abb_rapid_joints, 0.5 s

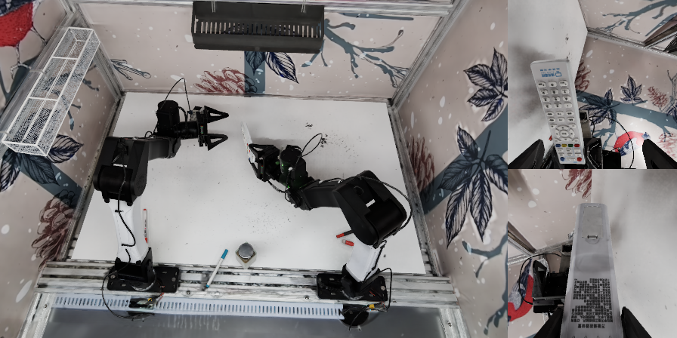R joints 35 105 43 47 -10 99, 380 2 135, 66 70 -26, -34 -3 -94, 49. L joints -5 120 69 34 68 -87, 466 100 157, 27 -95 -14, 27 -6 96, 88. Camera -134 -8 945, 49 0 -87, 4 -100 2
T_ROB_R: MoveAbsJ [34.9,105.2,43.3,46.9,-10.2,99.2], vmax, fine, tool0;
T_ROB_R: g_MoveTo 48.7;
T_ROB_L: MoveAbsJ [-5.4,120.4,68.6,34.4,67.9,-87.4], vmax, fine, tool0;
T_ROB_L: g_MoveTo 88.5;

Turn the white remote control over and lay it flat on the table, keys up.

T_ROB_R: MoveAbsJ [34.7,103.8,45.7,51.8,-10.4,98.9], vmax, fine, tool0;
T_ROB_R: g_MoveTo 25.4;
T_ROB_L: MoveAbsJ [-6.1,119.8,69.4,36.0,69.0,-87.4], vmax, fine, tool0;
T_ROB_L: g_MoveTo 90.4;
